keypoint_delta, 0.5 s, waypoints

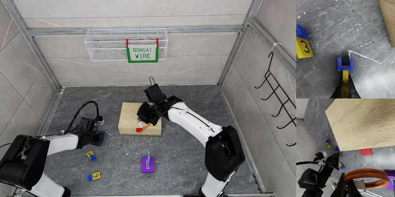R -45 692 471, -55 79 27, 72 61 -33, 7. L -279 863 457, 14 86 49, 96 0 -28, 7. Camera 885, -1 76 65, 100 1 0

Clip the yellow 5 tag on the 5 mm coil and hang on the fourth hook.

R500500500505504497495495502 L500433499493500503506500499
